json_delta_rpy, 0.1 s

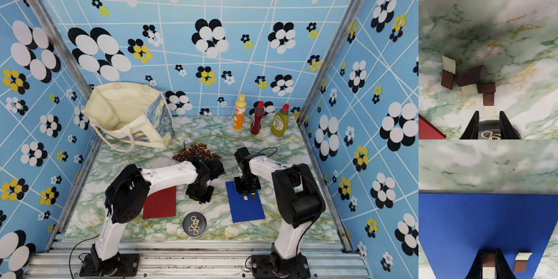R 287 -208 19, 0 1 -100, 12 -99 -1, 13. L 244 -13 36, -1 1 -100, -32 -95 0, 23. Camera -120 -60 886, 63 1 -77, 1 -100 -1

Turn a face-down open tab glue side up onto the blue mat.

{"right": {"position": {"x": 0.2, "y": -0.3, "z": 0.5}, "grip": 0.09}}
